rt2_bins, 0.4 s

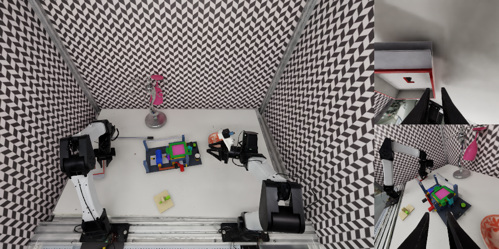R 316 -166 179, 31 93 -22, 89 -36 -29, 33. L 311 394 27, -41 23 -88, 30 -88 -37, 21. Camera -107 -60 880, 63 0 -77, 0 -100 -1

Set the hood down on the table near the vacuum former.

0 128 128 128 128 127 128 164 126 130 121 128 128 128 200
